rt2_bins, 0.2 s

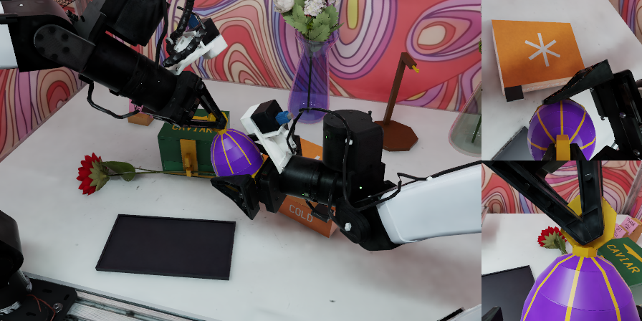R 209 0 175, 26 95 -16, 96 -24 13, 91. L 220 31 236, 39 -65 -65, -57 -73 38, 8. Camera -243 -130 566, 74 20 -64, 26 -97 0

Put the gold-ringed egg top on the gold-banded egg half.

0 127 130 132 116 125 119 0 128 127 129 126 131 135 255
